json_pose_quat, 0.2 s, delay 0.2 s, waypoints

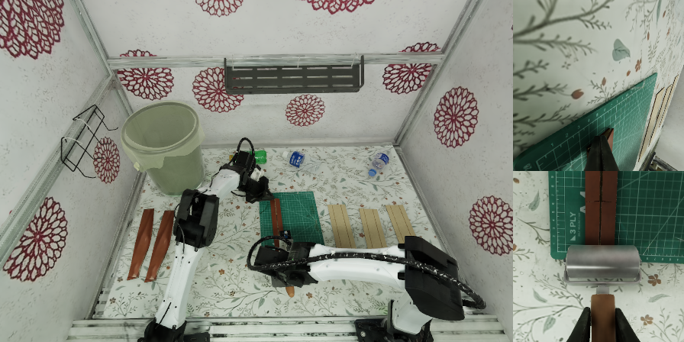R 163 -27 65, 28 0 -96, 0 -100 0, 23. L 476 -14 20, 1 -71 -71, -3 -71 71, 0. Camera -104 68 878, 64 -3 -77, -7 -100 -2
{"right": {"position": [0.163, -0.027, 0.065], "rotation": [0.001, 0.990, 0.000, 0.144], "gripper": 0.023}, "left": {"position": [0.476, -0.014, 0.020], "rotation": [0.383, 0.924, -0.013, 0.009], "gripper": 0.000}}

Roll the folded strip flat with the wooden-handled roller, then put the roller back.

{"right": {"position": [0.176, -0.030, 0.053], "rotation": [0.011, 0.985, -0.001, 0.170], "gripper": 0.000}, "left": {"position": [0.475, -0.013, 0.018], "rotation": [0.381, 0.925, -0.010, 0.003]}}
